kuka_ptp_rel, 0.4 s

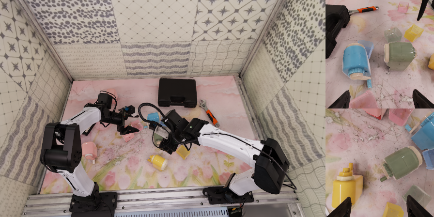R joints 49 86 63 -41 -6 -12, 219 -20 138, 20 41 -89, 89 -46 -1, 72. L joints -9 104 66 -37 55 72, 331 117 119, 2 -85 -53, -100 -3 1, 80. Camera -100 9 906, 55 -3 -84, -5 -100 0

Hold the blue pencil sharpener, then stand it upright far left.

R: PTP_REL {A1 -13.34, A2 4.33, A3 -0.09, A4 5.58, A5 -13.46, A6 -15.51}
R: GRIP(71.7)
L: PTP_REL {A1 -2.09, A2 0.16, A3 0.88, A4 10.04, A5 -3.63, A6 -13.13}
L: GRIP(86.5)
